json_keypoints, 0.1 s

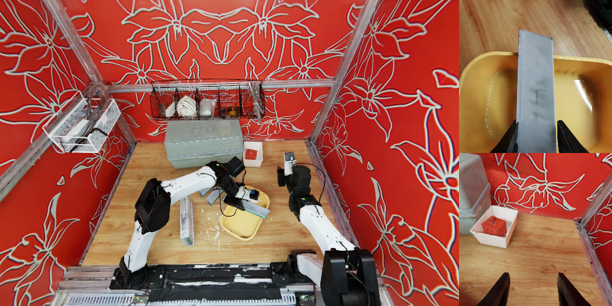R 367 -307 196, 94 -4 -35, 1 -99 13, 49. L 247 -118 97, -22 -49 -84, -90 44 -2, 37. Camera -134 -63 859, 67 0 -74, -3 -100 -3
{"right": {"points": [254.6, -302.4, 237.9, 366.6, -273.0, 191.3, 367.2, -341.1, 200.5]}, "left": {"points": [273.1, -58.8, 197.9, 220.9, -105.0, 96.1, 272.1, -130.4, 97.4]}}

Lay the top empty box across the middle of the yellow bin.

{"right": {"points": [254.5, -302.4, 237.8, 366.6, -272.9, 191.4, 367.2, -341.2, 200.6]}, "left": {"points": [269.0, -63.7, 192.0, 211.1, -108.4, 93.4, 255.5, -134.9, 93.0]}}
